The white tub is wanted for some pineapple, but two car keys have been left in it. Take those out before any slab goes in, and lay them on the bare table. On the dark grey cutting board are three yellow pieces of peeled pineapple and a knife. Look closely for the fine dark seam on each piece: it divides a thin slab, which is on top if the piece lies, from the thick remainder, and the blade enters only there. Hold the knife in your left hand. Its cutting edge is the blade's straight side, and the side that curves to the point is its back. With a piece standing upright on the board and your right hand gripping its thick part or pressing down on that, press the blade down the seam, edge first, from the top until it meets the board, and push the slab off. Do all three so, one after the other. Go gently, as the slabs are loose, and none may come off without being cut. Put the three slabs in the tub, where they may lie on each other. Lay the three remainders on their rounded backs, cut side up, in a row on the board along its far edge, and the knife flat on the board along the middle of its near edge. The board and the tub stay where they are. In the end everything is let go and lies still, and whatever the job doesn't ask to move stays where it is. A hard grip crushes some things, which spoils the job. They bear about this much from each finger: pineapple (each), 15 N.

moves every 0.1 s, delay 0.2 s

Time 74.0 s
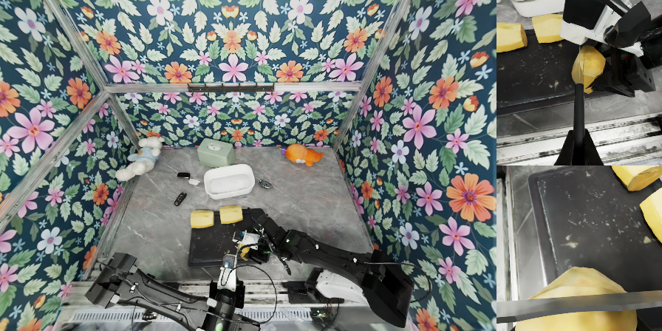C551 R496706309438577512520501598064 L488686286512566574599498486009

R503503501 L501510497
R503503501 L500510497
R503503501 L500509497
R503503501 L500509497
R503503501 L500509497
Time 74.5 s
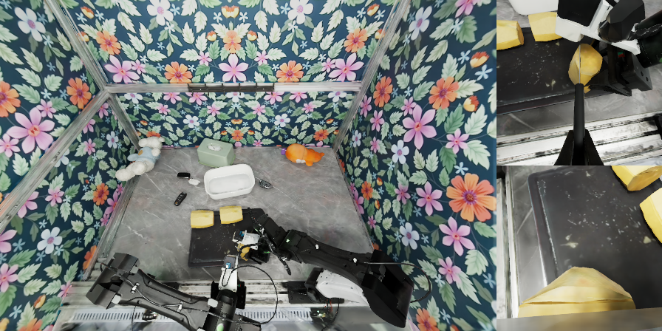C551 R496706309438577512520501598064 L489687286513566574599496486009

R503503501 L500507497
R503503501 L500505497
R503503501 L500503498
R503503501 L499502499
R503503501
